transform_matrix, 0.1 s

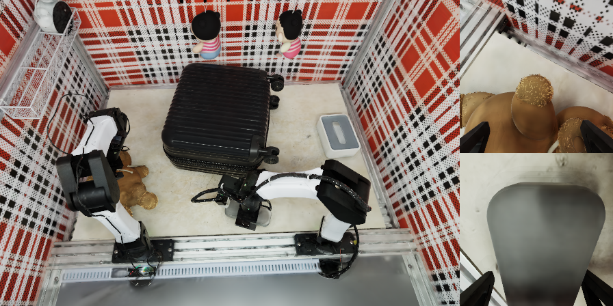R 112 -56 22, -1 -2 -100, 96 -28 -1, 90. L 239 439 133, -29 51 -81, 87 49 0, 90. Camera -166 17 930, 50 -1 -86, -4 -100 -1
right matrix: 0.283 0.959 -0.014 0.112 0.959 -0.284 -0.017 -0.056 -0.020 -0.009 -1.000 0.022; gripper: 0.090
left matrix: -0.395 0.873 -0.286 0.239 0.707 0.488 0.513 0.439 0.587 0.001 -0.810 0.133; gripper: 0.090

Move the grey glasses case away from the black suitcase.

right matrix: 0.290 0.957 -0.013 0.113 0.957 -0.290 -0.015 -0.055 -0.018 -0.008 -1.000 0.014
left matrix: -0.396 0.872 -0.288 0.239 0.705 0.490 0.513 0.439 0.588 0.000 -0.809 0.133
